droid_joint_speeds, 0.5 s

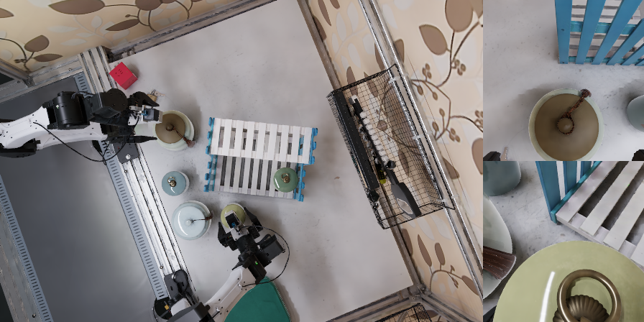R joints 15 100 52 -33 -49 -79, 258 -105 59, -10 76 -64, 99 13 -1, 90. L joints -7 32 53 -71 12 13, 152 252 228, 60 -28 -75, -42 -91 0, 90. Camera 326 3 1296, 2 5 -100, 93 -36 0

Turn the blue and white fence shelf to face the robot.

[-0.05, -0.14, 0.11, -0.31, -0.01, -0.07, 0.00, 0.00, 0.00, 0.00, 0.00, 0.00, 0.00, 0.00]
